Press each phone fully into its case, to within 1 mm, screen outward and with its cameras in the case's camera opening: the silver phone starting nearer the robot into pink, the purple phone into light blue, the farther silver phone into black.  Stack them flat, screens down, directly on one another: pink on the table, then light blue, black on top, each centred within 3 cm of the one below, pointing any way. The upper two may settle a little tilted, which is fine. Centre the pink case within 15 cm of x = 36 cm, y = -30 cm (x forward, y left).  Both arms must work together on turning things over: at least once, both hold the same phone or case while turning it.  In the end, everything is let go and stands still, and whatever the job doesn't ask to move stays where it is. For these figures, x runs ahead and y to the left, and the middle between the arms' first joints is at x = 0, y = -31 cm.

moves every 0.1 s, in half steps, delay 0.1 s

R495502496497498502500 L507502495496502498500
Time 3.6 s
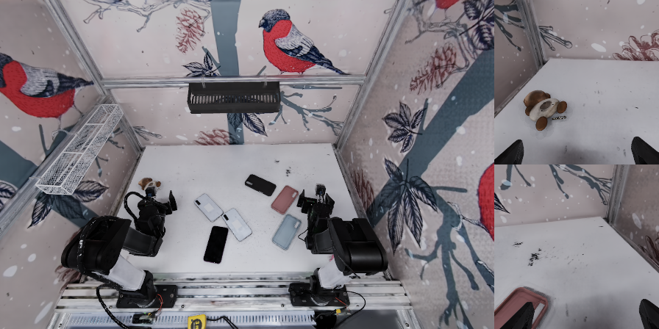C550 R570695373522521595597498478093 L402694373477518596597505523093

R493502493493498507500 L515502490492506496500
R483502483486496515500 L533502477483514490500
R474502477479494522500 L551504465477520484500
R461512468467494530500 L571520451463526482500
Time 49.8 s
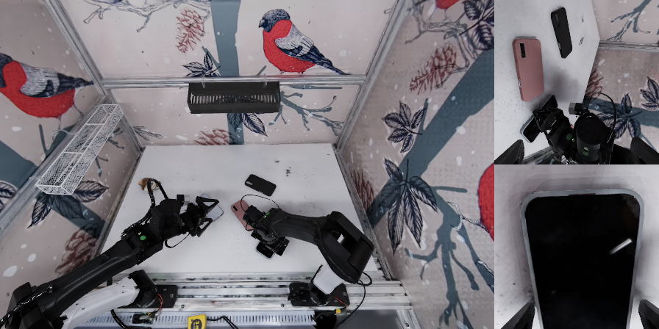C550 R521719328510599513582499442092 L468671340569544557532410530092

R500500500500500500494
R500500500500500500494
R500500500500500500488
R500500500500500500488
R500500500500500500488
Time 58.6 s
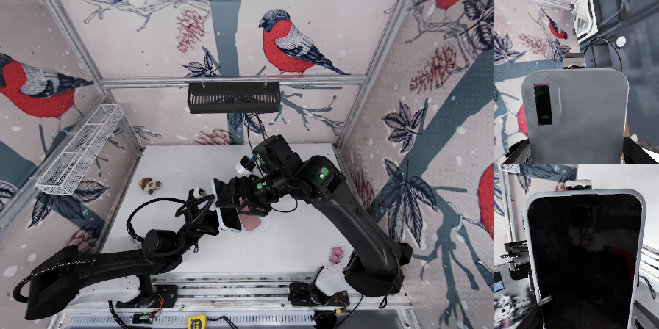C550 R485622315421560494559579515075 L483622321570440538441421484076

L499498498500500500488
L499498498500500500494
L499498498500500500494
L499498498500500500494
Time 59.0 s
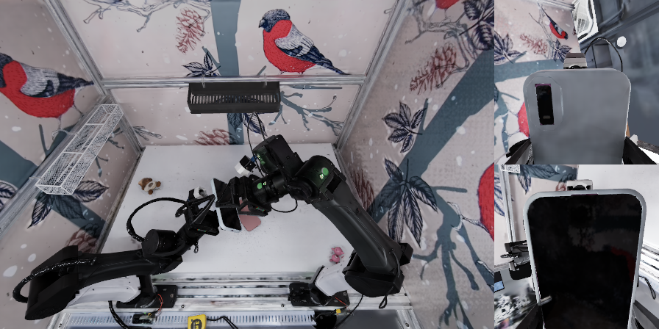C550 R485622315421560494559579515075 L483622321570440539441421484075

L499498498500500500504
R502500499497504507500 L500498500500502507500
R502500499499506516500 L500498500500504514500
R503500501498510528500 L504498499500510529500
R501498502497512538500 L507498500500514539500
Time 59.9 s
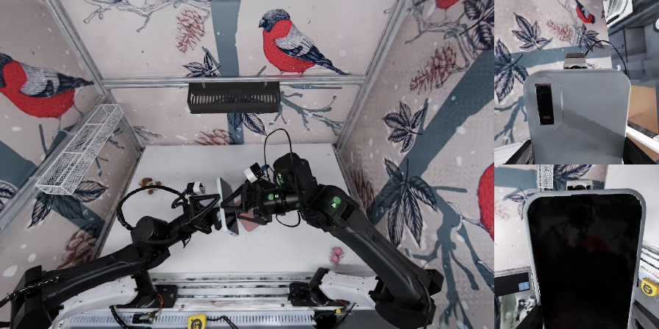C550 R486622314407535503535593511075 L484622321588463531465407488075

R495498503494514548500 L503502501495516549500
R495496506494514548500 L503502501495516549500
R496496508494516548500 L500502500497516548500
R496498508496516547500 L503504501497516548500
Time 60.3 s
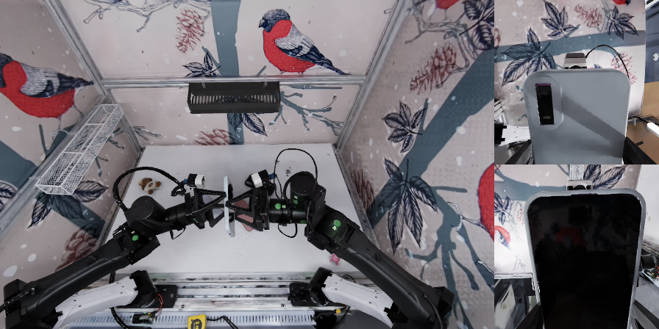C550 R487622314401510511511599508075 L486621321596488523490401491075

R496498508496516547500 L503504501497518548500
R496498508497516548500 L502504499497516548500
R496500508495516549500 L502506499497516548500
R496502508497516548500 L502508499497516548500
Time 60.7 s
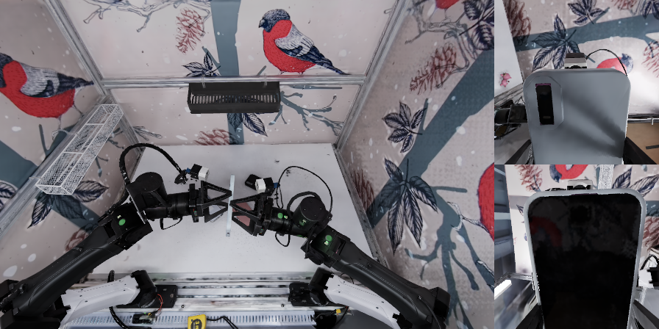C550 R487622314403484519485599508075 L487621321598514515515402491075

R498500508497518548500 L501510502497516548500
R500498507497518548500 L501510502497516548500
R500496507498518550500 L500510500497516548500
R502496506498518550500 L500512500497516548500
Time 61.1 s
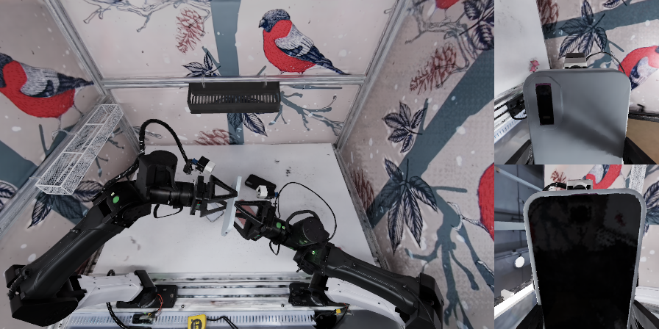C550 R487621314412460527461592509074 L488620321592539506539409490075

R503498505500516542500 L500514500497514541500
R505500504499514534500 L500514500499510534500
R503504505499510520500 L502514499499506520500
R503506505500508510500 L503512501500504510500
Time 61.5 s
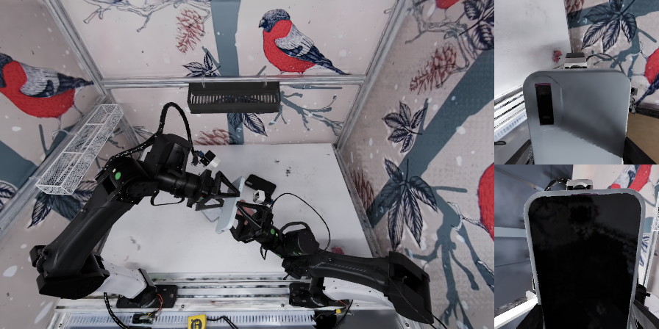C550 R487621315425443533443581511074 L487620321582557501557419488075

R503506505499506503500 L504510502
R503504505 L504508502
R503504505 L504508502
R502504506 L504508502
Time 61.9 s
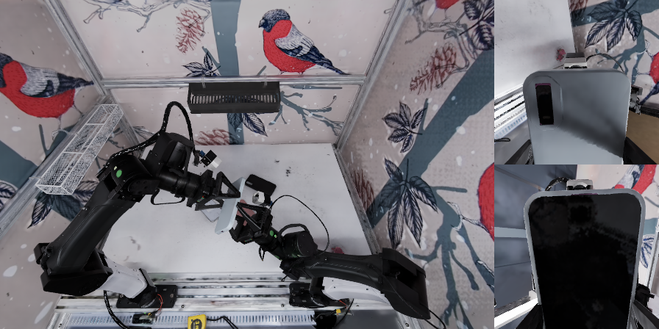C550 R487621315426441533441580511074 L487621321581559500559420488075

R501502504 L504508502
R501502504 L502506503
L501506502
L501506502
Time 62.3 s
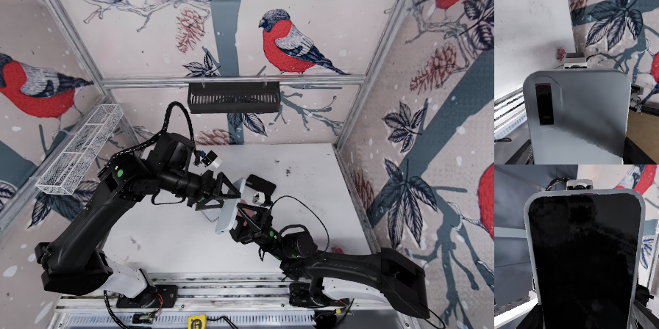C550 R487622315427441533441580512074 L488621321581559500559420487075

L503504501
L501504502
L501504502
L501504502
L503504501
L503504501
L501504502
L501504502
L501504502
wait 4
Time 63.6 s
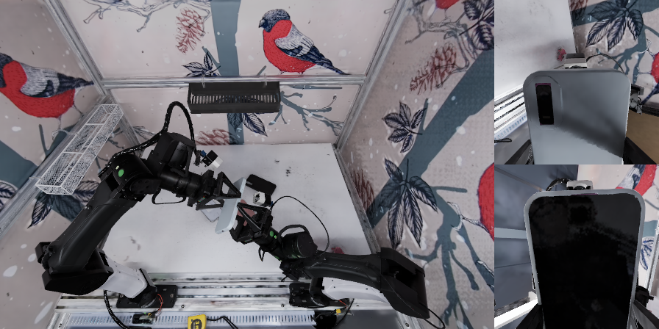C550 R487622315427441534441580512074 L488621321580559500559420487075

hold
R499498498500500500519
R499498498500500500519
R499498498502498499513
R497500495 L497486495
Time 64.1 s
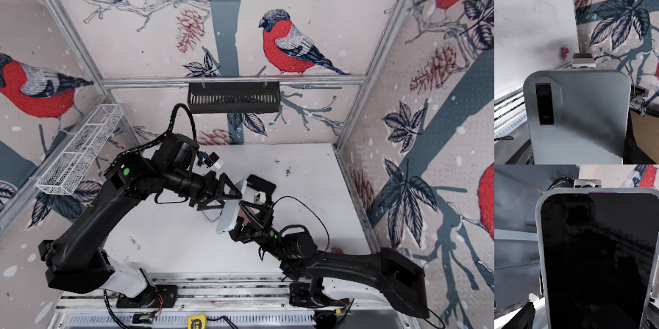C550 R487622316428441536441580513092 L488624322579562498561422489075

R497498495 L495478493504500495500
R497498492 L495480493504500495500
R504504492 L495480493504500495500
R510510490 L495480493504500495500
R524524496504502495500 L495480493504500495500
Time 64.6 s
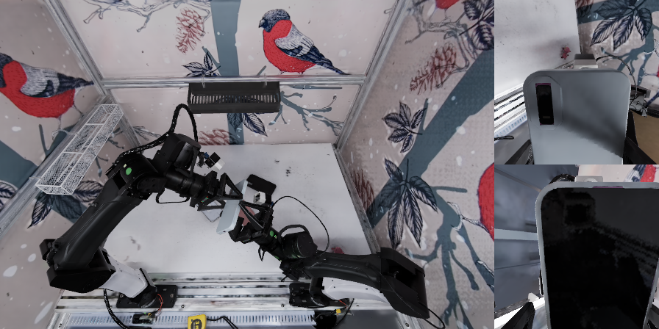C550 R487622315427441535441580513092 L488624322579562498561422489075

R538542503504508488500 L495484496
R543562524509520472500 L496490498
R537574543515530455500
R519590560519538436500
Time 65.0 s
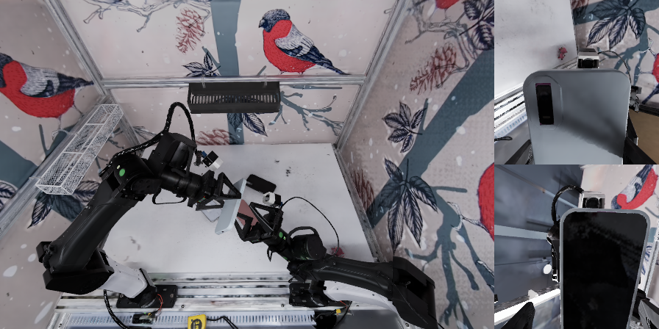C550 R495622316428440536444580521092 L488622321580560499560421488075

R505610570517540420500 L502502503
R497624577515538409500 L502502503
R499626579514536405500 L502502503
R501618579514532405500
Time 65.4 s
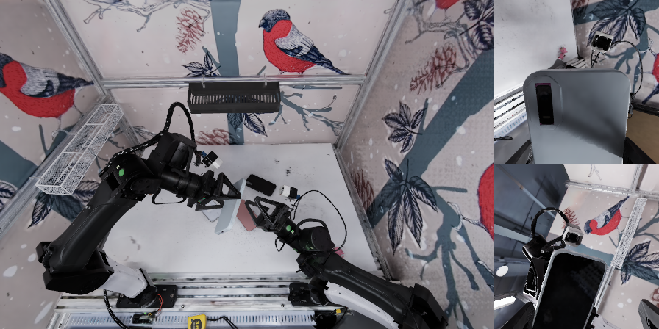C550 R501631327423458549478589541092 L488622321580560499560421488075

R508608575517528405500
R514606576517524405500
R517608578516520404500
R523610579513514403500 L504516509496496505500
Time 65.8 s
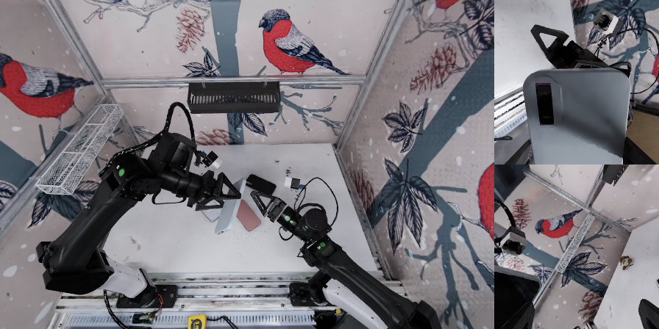C550 R504642340421486560524583550092 L488622321580560499560421488075

R526612579511510403500 L507532514495492511500
R530612579508504402500 L513574530487480524500
R533608577508498402500 L519614545481472535500
R537606579505490402500 L527654559474462547500
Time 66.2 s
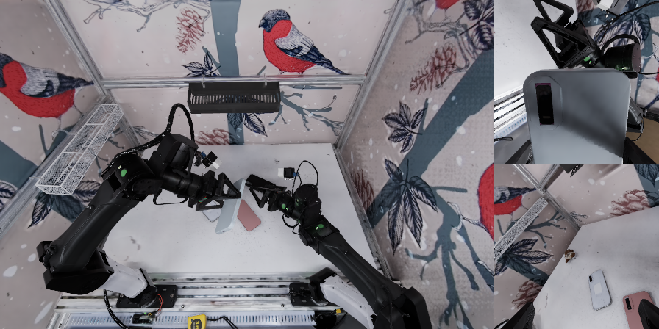C550 R508656355428519566562560551092 L488626323577564502564424493075

R540610579499486401500 L530670572473456553500
R546614580493478402500 L528674576477454555500
R549616581488474406500 L524670576483452556500
R557622582482466408500 L518670572488452557500
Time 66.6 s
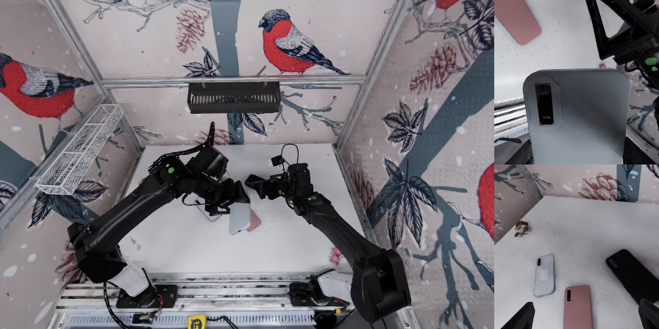C550 R513668372439548563579526556092 L492650332557582504581444516075

R559626581476460412500 L516670569491452557500
R561626577469454420500 L512674567495452559500
R562628572463450426500 L508672568498454560500
R559620554460450438500 L505662567504456558500
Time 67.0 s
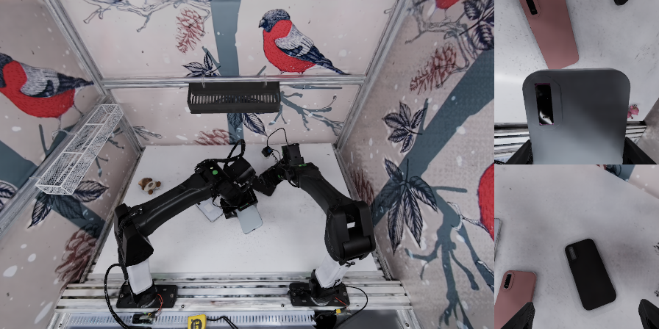C550 R519683392454574549573499569092 L497677342530595508588470538075

R554610536456450450500 L502652567508458558500
R544590504459460465500 L491630557511466551500
R535570483463470475500 L478612549510472546500
R526552460469482483500 L463576531506480537500
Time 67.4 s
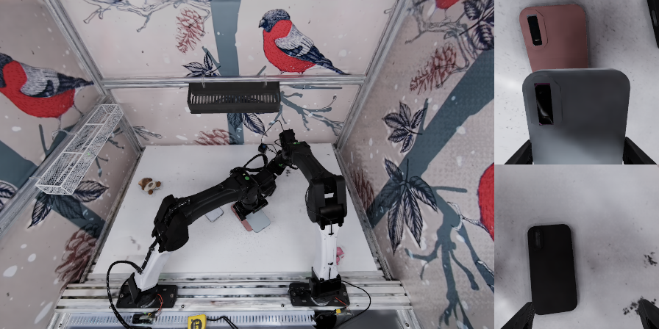C550 R525695406463587532555492583092 L502701353506599513584488553075

R519536458475490488500 L460546520503488529500
R516532457477496492500 L461522507500492522500
R515530465479500495500 L464514501500496517500
R513528469482502495500 L463516496498496518500
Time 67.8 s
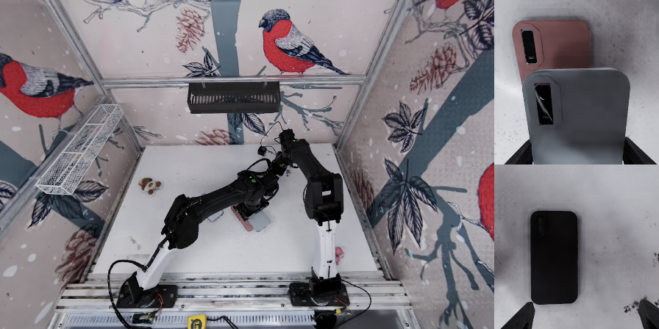C550 R526697404465590526549494587092 L502707357500599516582491557075

R512526472482502495500 L462516495496496519500
R512526475485504496500 L461516493496496519500
R509522482488502496500 L463516492496498519500
R506516488492502498500 L465516492495498518500
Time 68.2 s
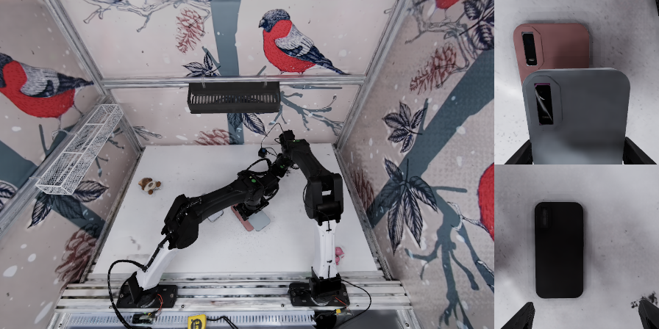C550 R527698402466592522549497587092 L502707358499598518582491557075

R504510492494502499500 L470516492495498513500
R499506496 L477514492495498511500
L487510495497500507500
L492506496
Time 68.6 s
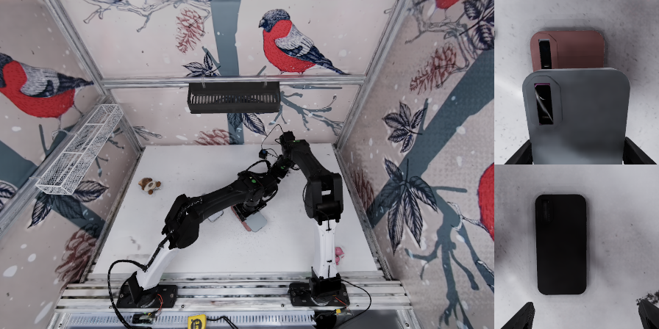C550 R528700401467593519549499587092 L499708357493598516581496558075

L498506497
L499504498
hold
hold
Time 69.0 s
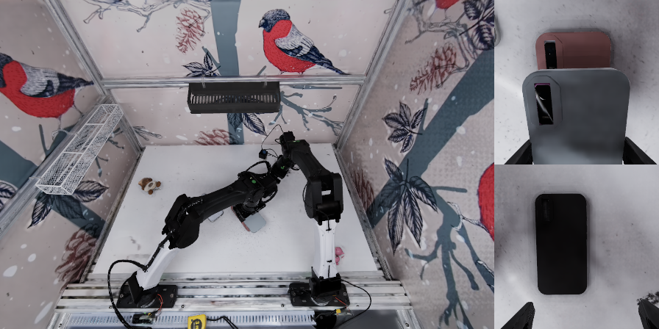C550 R528700401467593519550500587092 L498709357491598516581498558075

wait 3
L497504507
L494506512
L486512522
L485514527
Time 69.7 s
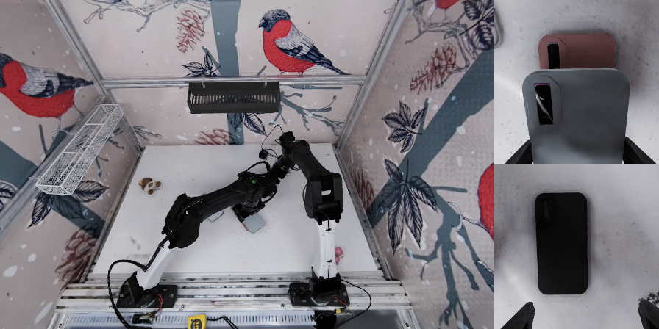C550 R528700401467593519550500587092 L496710357490598515581499559075

L486514529
L494508523
L501506519502504496500
L503506515501504494500
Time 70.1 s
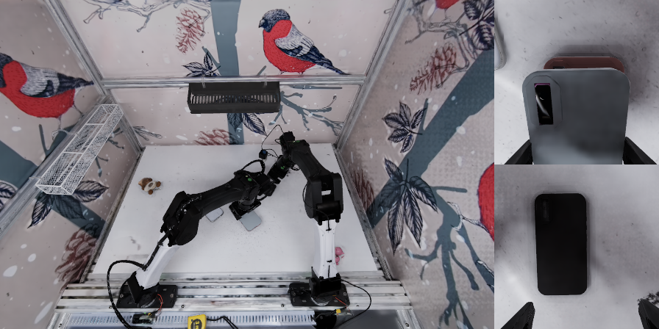C550 R528700401467593519550500587092 L493712361490598515580500560075

L502510513
L501514509
L505514507
L509512503
